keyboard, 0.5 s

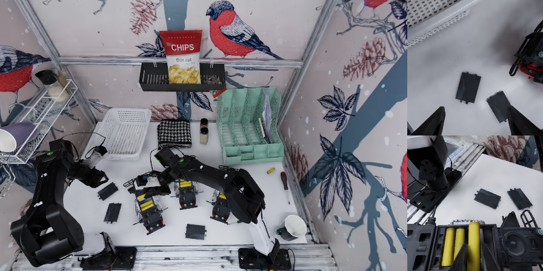R -212 763 321, -74 57 -35, -45 -4 89, 14. L -418 744 391, 21 92 33, 87 -2 -50, 70. Camera 903, 2 77 64, 100 -3 0

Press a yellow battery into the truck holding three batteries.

R> x7
